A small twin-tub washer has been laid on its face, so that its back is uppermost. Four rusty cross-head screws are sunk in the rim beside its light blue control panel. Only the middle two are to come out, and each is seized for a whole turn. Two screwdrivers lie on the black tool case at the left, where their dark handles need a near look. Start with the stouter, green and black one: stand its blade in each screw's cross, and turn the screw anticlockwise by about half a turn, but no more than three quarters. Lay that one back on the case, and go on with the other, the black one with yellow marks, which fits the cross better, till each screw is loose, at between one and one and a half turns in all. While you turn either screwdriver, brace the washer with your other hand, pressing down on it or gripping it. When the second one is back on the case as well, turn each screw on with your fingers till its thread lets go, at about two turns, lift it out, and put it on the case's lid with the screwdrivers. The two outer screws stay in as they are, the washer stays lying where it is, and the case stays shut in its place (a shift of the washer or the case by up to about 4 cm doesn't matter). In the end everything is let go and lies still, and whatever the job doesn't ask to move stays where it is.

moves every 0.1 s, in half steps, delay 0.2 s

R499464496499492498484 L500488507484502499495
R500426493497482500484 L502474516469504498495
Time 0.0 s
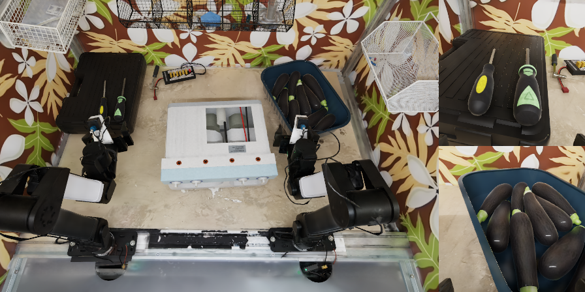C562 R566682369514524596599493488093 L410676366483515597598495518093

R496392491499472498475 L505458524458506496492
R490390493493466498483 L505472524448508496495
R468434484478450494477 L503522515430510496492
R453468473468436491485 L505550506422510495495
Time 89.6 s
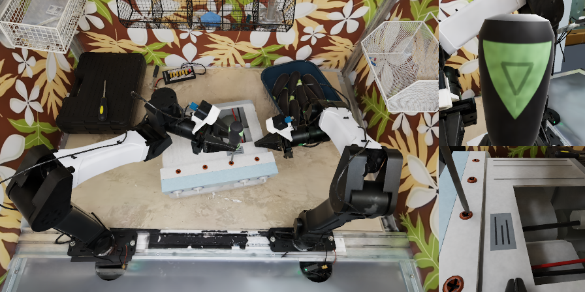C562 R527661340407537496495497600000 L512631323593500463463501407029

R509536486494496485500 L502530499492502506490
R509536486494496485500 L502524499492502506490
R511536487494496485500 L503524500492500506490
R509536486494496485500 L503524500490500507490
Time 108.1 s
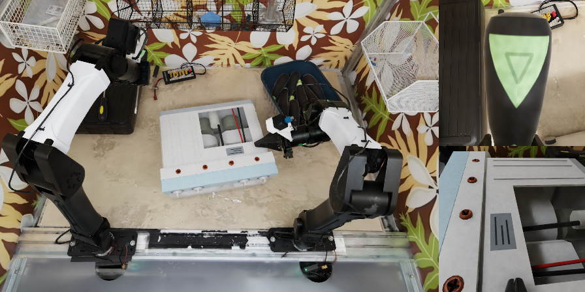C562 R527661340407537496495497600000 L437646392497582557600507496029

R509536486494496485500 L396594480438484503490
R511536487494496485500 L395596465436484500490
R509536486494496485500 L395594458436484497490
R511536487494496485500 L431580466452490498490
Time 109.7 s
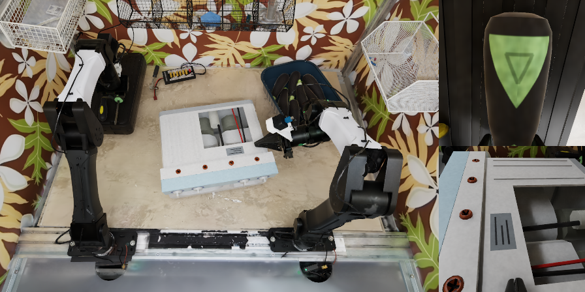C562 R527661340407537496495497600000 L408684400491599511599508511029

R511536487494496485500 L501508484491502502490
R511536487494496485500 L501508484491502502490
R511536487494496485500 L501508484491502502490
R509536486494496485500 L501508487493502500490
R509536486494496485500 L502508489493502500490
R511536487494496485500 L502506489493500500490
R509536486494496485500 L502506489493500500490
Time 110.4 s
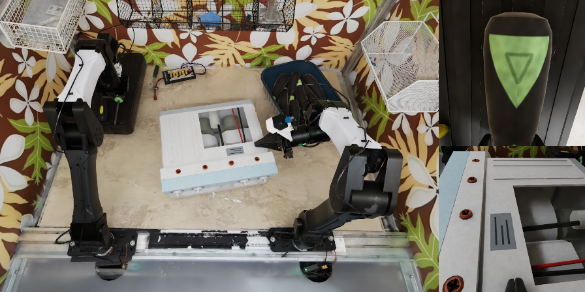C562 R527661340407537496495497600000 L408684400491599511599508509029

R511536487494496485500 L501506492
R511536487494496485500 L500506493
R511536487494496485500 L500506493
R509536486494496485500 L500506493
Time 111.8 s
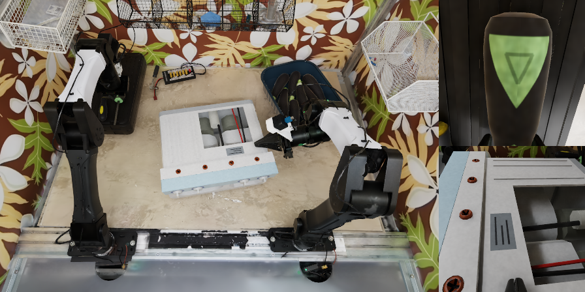C562 R527661340407537496495497600000 L408684400491599510599509509029

R509536486494496485500 L502442499508500501500
R509536486494496485500 L502422493513500501500
R509536486494496485500 L502402496520500500500
R509536486494496485500 L501392487523498501500
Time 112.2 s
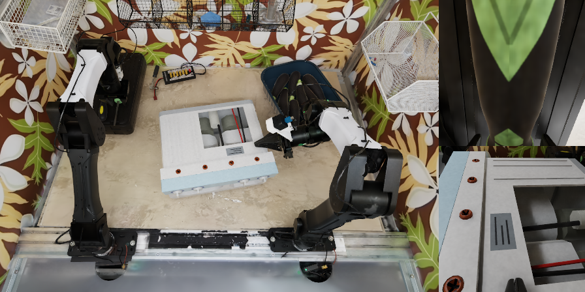C562 R527661340407537496495497600000 L409684394491600499599509508043

R511536487494496485500 L500374480530498500500
R511536487494496485500 L484380482549494499505
R509536486494496485500 L469400485563490498505
R509536486494496485500 L455424510579486496507
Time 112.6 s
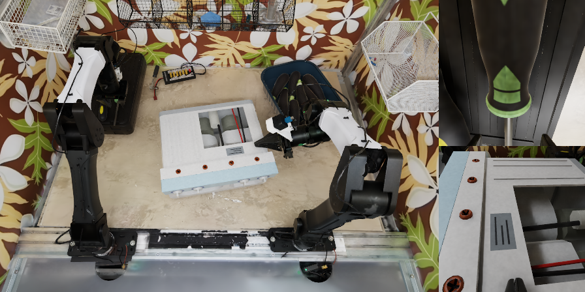C562 R527661340407537496495497600000 L409679387491599495599510507044

R509536486494496485500 L448432548595484497505
R511536487494496485500 L439442569598484498506
R511536487494496485500 L440444574598486498500
R509536486494496485500 L446446582583492499500
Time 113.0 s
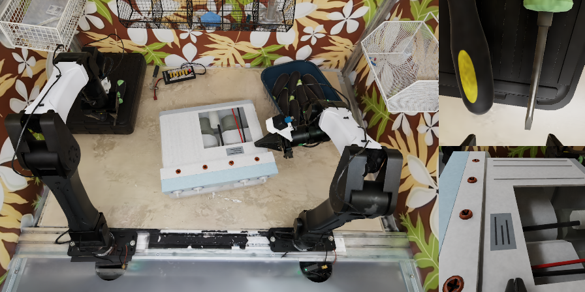C562 R527661340407537496495497600000 L405677374491599507599508513053

R509536486494496485500 L451448585570496501500
R509536486494496485500 L466436589560500503500
R511536487494496485500 L478432575550502503500
R511536487494496485500 L486428565545502504500
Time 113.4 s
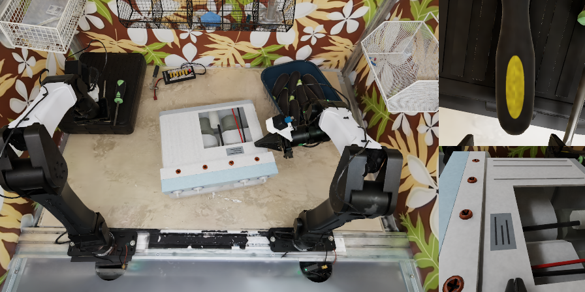C562 R527661340407537496495497600000 L398681374492596525598503520055

R509536486494496485500 L487428557541502505500
R509536486494496485500 L486430552538500504500
R509536486494496485500 L485430551538500504500
R511536487494496485500 L487434547535500504500
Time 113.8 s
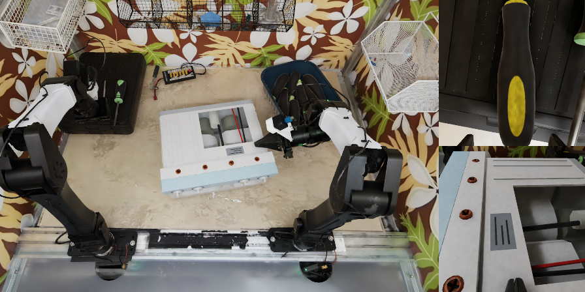C562 R527661340407537496495497600000 L397681377492595530598502519055

R511536487494496485500 L488444541530500503500
R509536486494496485500 L495464534521500502500
R511536487494496485500 L496482525513500501500
R509536486494496485500 L499492518508500501500
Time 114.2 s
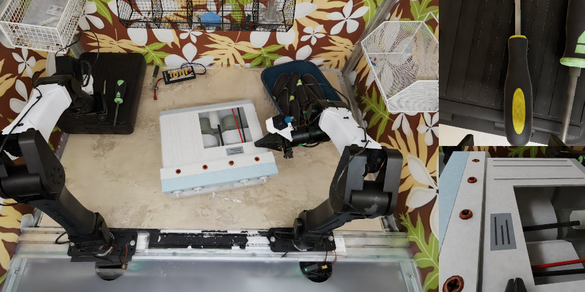C562 R527661340407537496495497600000 L396674380491591540598501520055

R509536486494496485500 L498494511
R511536487494496485500 L499496506
R511536487494496485500
R509536486494496485500
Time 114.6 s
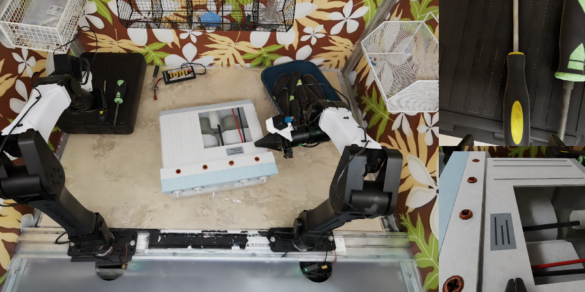C562 R527661340407537496495497600000 L396673383491589545598500519055

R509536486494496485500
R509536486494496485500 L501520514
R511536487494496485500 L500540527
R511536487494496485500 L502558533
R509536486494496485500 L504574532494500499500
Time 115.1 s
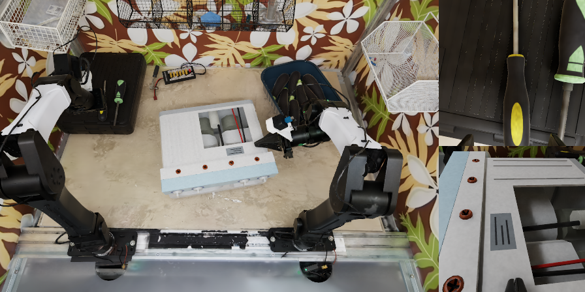C562 R527661340407537496495497600000 L396673384491589546598500519055

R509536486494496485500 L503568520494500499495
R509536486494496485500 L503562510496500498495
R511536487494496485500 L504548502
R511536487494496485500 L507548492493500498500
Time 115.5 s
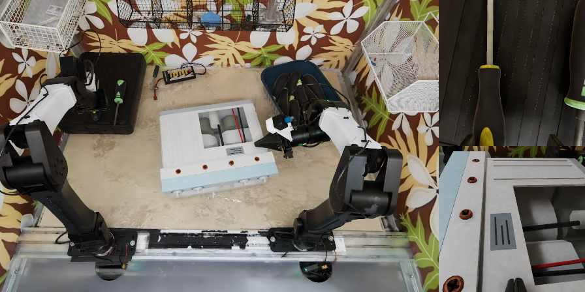C562 R527661340407537496495497600000 L395679389490588546598501520052

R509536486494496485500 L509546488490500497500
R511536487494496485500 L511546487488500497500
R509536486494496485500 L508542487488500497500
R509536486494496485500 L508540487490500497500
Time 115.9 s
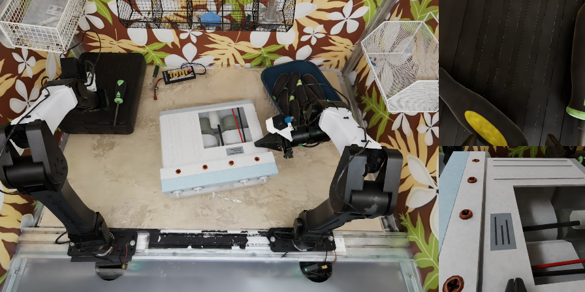C562 R527661340407537496495497600000 L394680390489587548598501520051

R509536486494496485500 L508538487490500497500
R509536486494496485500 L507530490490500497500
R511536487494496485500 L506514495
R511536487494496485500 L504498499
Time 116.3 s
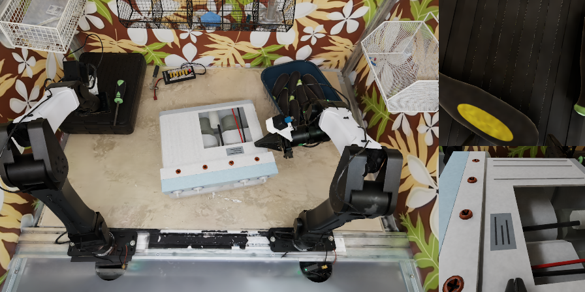C562 R527661340407537496495497600000 L395684389490589545598501520051

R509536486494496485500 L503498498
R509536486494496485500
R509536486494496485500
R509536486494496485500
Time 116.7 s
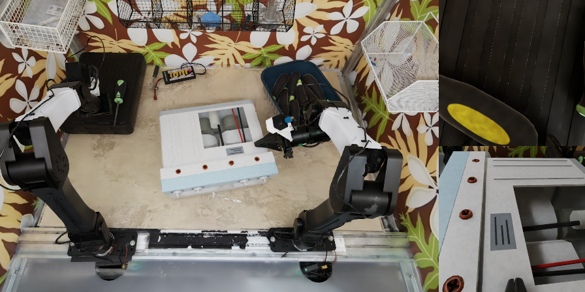C562 R527661340407537496495497600000 L395685389491589544598501520051

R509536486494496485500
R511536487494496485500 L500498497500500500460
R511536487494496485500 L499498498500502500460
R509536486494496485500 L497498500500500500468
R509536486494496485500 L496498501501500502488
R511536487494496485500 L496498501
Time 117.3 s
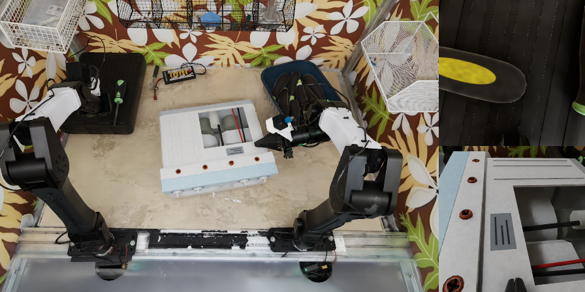C562 R527661340407537496495497600000 L396685388491590544598500519006

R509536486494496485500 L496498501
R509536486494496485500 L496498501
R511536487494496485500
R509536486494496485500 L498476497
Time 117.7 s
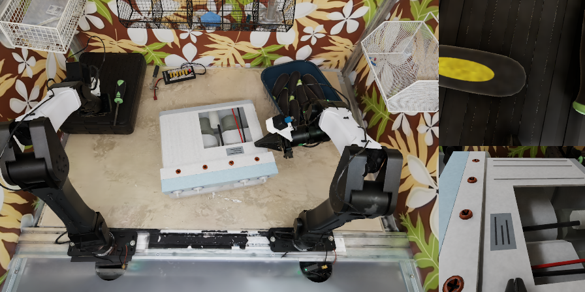C562 R527661340407537496495497600000 L396685388491590544598500519000

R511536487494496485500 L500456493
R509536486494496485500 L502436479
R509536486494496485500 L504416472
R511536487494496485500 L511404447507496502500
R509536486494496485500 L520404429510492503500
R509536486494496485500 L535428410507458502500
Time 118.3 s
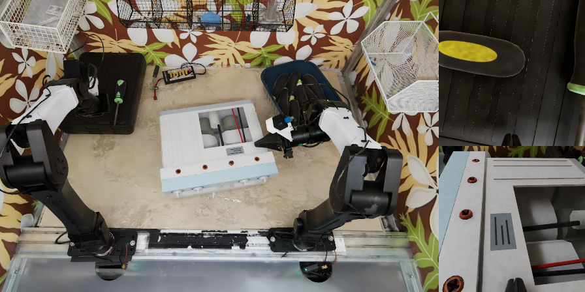C562 R527661340407537496495497600000 L396681384492591541598500519000

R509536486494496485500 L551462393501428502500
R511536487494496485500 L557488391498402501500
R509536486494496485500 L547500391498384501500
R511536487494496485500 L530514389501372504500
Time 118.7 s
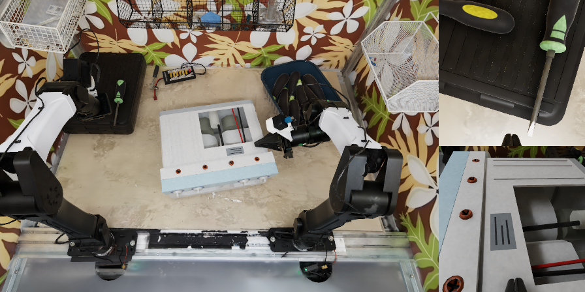C562 R527661340407537496495497600000 L405669372485589542594500534000

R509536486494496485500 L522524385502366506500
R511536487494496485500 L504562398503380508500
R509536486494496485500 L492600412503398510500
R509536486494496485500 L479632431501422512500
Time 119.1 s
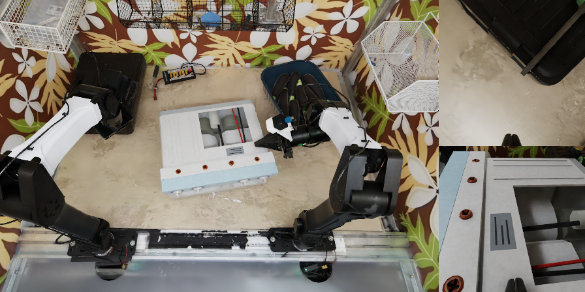C562 R527661340407537496495497600000 L417672358468591528565500576000

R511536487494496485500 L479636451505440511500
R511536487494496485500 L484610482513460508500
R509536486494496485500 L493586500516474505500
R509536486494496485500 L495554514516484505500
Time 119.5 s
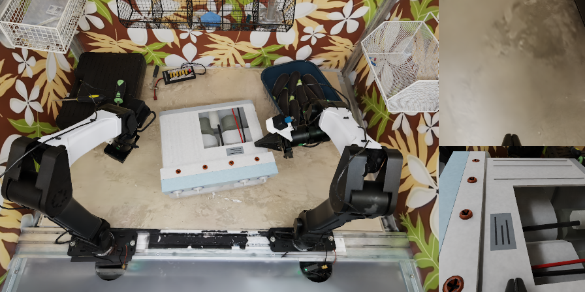C562 R527661340407537496495497600000 L416693346457590508534507594000

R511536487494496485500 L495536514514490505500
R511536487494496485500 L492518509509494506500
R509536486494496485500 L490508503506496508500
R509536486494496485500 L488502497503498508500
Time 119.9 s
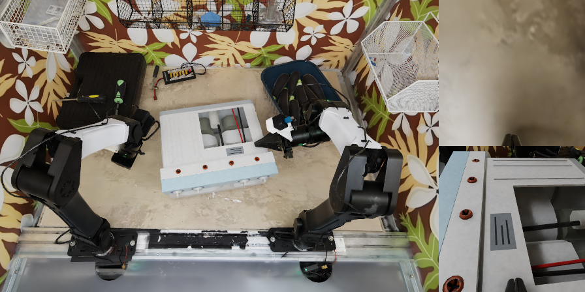C562 R527661340407537496495497600000 L416702346457590509526502596000

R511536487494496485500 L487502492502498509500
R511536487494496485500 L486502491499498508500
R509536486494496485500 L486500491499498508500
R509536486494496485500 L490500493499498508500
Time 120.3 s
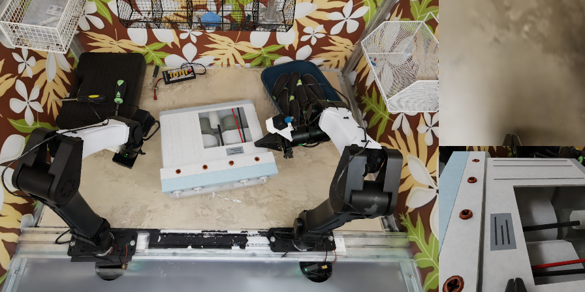C562 R527661340407537496495497600000 L416703347458590511526500597000

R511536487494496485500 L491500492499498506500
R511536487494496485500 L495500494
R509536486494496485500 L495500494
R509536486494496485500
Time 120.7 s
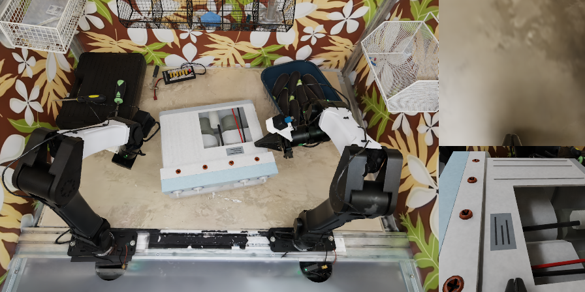C562 R527661340407537496495497600000 L415703347455588511525500597000

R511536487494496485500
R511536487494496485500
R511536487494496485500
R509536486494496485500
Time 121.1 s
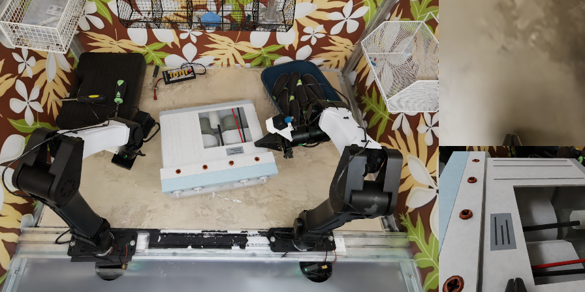C562 R527661340407537496495497600000 L415703346454588511525501597000

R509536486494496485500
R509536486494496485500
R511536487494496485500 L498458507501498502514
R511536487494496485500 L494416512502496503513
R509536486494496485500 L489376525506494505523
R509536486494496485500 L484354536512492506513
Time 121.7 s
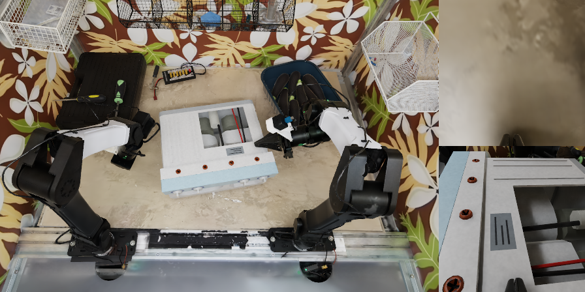C562 R527661340407537496495497600000 L415702346453588509524503597008

R509536486494496485500 L461370551513484511518
R511536487494496485500 L442392563510478517512
R511536487494496485500 L425426584511474522514
R509536486494496485500 L422454600511474525508
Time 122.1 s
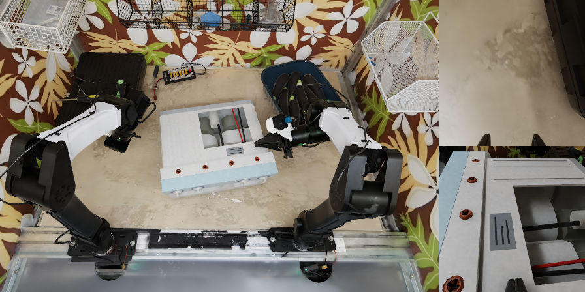C562 R527661340407537496495497600000 L413682354451586514520496598033

R509536486494496485500 L419468606513474525512
R511536487494496485500 L420466614516474525508
R509536486494496485500 L428466612518478521508
R509536486494496485500 L438472608516482518500
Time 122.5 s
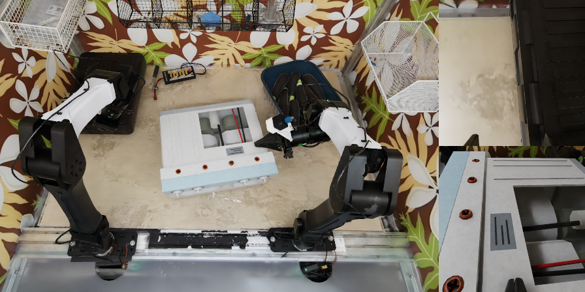C562 R527661340407537496495497600000 L402675371441580511507492599049

R511536487494496485500 L452484590509488513500
R511536487494496485500 L460494581504492509500
R509536486494496485500 L467500574501496504500
R509536486494496485500 L470504571
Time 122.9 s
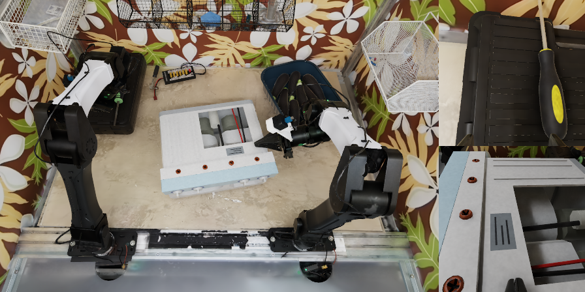C562 R527661340407537496495497600000 L393673388434575511499484599055

R509536486494496485500 L478502544
R511536487494496485500 L486500518495502504500
R511536487494496485500 L492498499494502502500
R511536487494496485500 L494496502
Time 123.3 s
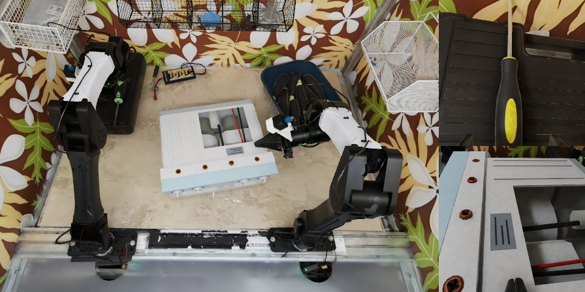C562 R527661340407537496495497600000 L390674399434574511496482598055

R509536486494496485500 L493494508
R509536486494496485500 L494494509
R511536487494496485500 L494496509
R511536487494496485500 L494502505
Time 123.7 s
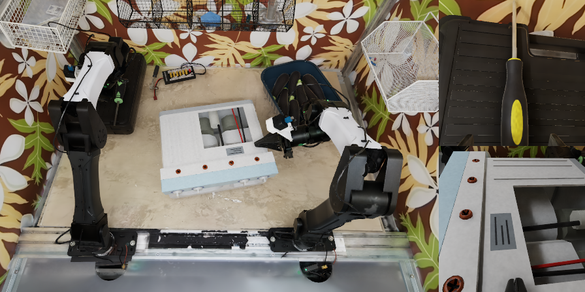C562 R527661340407537496495497600000 L390673398433574510497484599055

R509536486494496485500 L494504502
R509536486494496485500 L497504502
R509536486494496485500
R511536487494496485500
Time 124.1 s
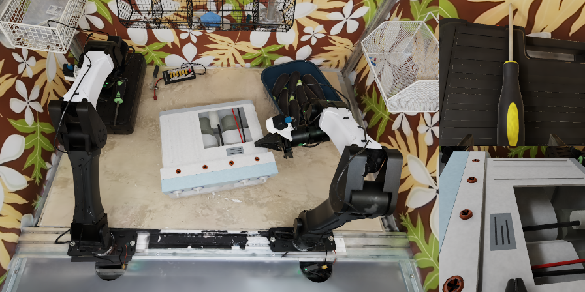C562 R527661340407537496495497600000 L389673399433574510497485599055

R509536486494496485500
R509536486494496485500
R509536486494496485500 L486516505501502502500
R511536487494496485500 L470532507
R511536487494496485500 L465548506501504502493
R509536486494496485500 L464544509504502499493
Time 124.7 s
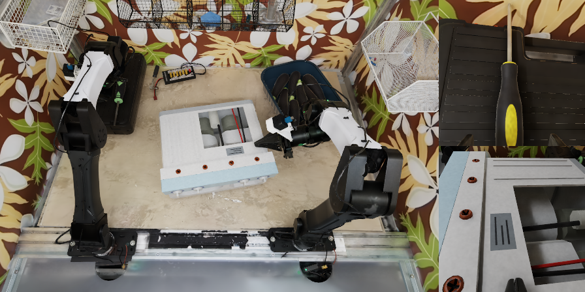C562 R527661340407537496495497600000 L388675399433573510498485599055

R509536486494496485500 L479524515510502500493
R509536486494496485500 L491506522514502499500
R511536487494496485500 L501502514512502496500
R511536487494496485500 L504502509508502494500
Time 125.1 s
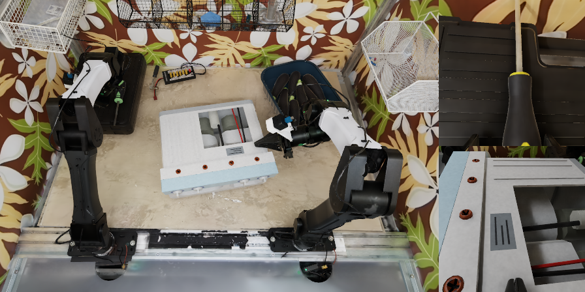C562 R527661340407537496495497600000 L382684399431572507498489599047

R509536486494496485500 L508504504507502492500
R511536487494496485500 L508504501506502491500
R511536487494496485500 L507504500506500491500
R509536486494496485500 L509504498505500489500
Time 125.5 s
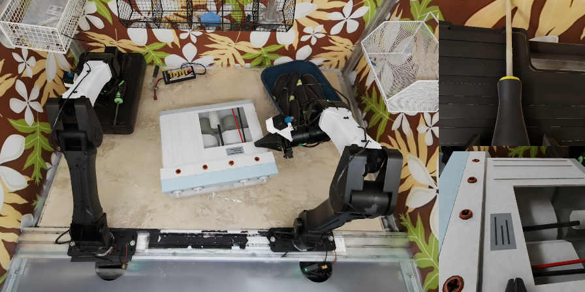C562 R527661340407537496495497600000 L382684400430571509499486599046

R509536486494496485500 L509504498503500490500
R511536487494496485500 L509504498501500492500
R511536487494496485500 L509504498501500494500
R509536486494496485500 L509504498
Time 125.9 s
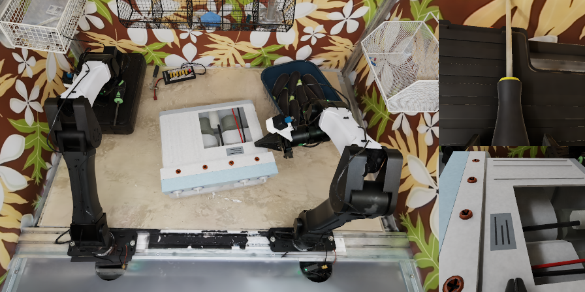C562 R527661340407537496495497600000 L381684400431571510499485599046

R509536486494496485500 L507504500
R509536486494496485500 L507502500
R509536486494496485500 L506502501
R511536487494496485500 L506502501
